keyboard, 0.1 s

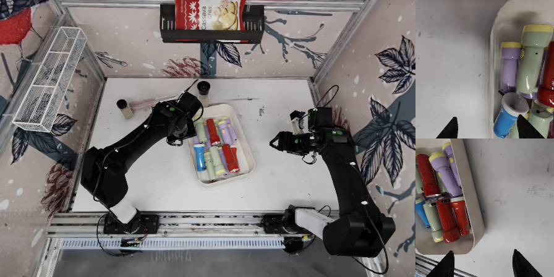R 281 727 350, -40 86 33, 91 42 0, 60. L -86 759 408, -1 96 28, 95 -8 29, 59. Camera 911, 2 89 46, 100 -2 0

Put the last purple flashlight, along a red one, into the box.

R> x1 L> a18 r1 s7 j1
